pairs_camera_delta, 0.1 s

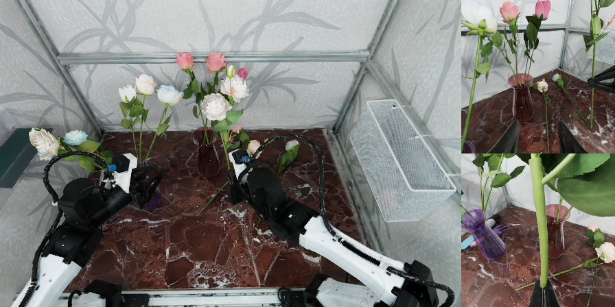R -2 58 725, -53 -40 74, 84 -38 39, 3. L -210 53 678, 63 -53 57, 77 47 -43, 41. Camera 882, 0 -63 -78

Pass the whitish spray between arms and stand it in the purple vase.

R: position x=-32 y=-29 z=-35 rotation rx=+9.4 ry=-11.4 rz=-3.7 grip=-3 | L: position x=+23 y=+1 z=-26 rotation rx=+2.0 ry=+7.5 rz=+10.0 grip=+1
